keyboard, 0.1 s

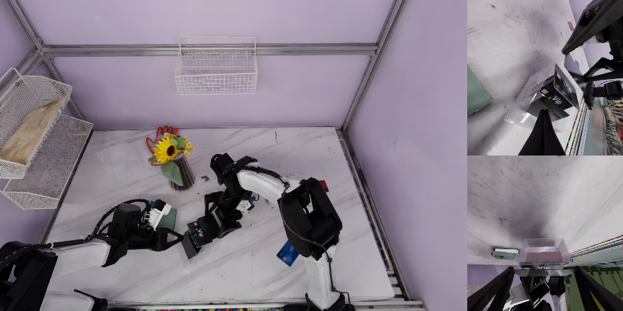R -61 799 371, -45 84 -29, 49 -4 -87, 85. L -174 826 335, 80 55 25, 60 -71 -36, 0. Camera 882, 0 78 63, 100 0 0

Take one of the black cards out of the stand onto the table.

R> x6
